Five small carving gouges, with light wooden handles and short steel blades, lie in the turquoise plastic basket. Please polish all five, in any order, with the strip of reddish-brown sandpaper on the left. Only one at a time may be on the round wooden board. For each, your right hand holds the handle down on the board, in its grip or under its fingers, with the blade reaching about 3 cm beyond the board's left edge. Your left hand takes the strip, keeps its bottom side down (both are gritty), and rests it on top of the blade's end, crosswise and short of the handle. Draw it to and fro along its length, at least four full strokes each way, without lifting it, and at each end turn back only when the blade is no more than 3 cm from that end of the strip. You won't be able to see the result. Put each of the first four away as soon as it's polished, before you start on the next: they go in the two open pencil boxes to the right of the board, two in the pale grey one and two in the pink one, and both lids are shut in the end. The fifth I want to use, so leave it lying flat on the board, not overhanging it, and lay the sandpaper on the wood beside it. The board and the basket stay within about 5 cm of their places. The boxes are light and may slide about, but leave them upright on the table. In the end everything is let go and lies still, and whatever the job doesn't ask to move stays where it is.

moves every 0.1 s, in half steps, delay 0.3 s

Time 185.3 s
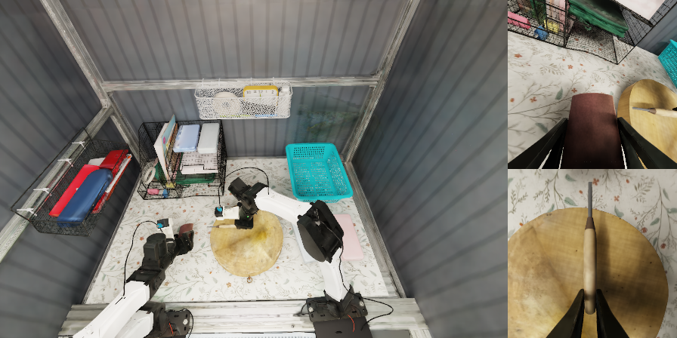C549 R477707351465594496497503600013 L424704343512555583594468507066

R489504492497496506490 L540500504
R490498494497496506490 L524496508
R491498491496496505490 L513488511504492500490
R494498489494496505490 L512486514504492500490
R494498489495496503490 L516484514504494500490
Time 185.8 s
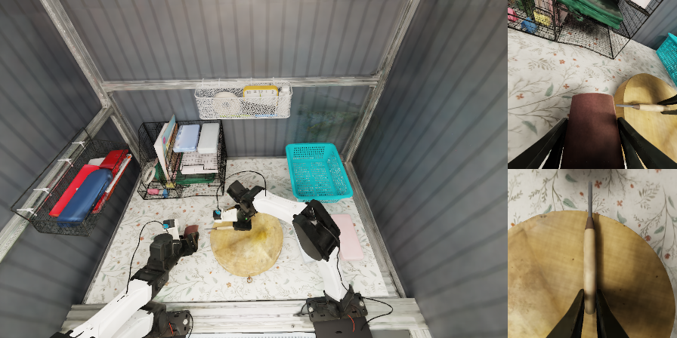C549 R475711352463593497494501600013 L429706343515557581595468505066

R496500493 L516484514504494500490
R500500496 L514484513506494499490
L515486512504496500490
L514486513504496500490
L509486513504496500490
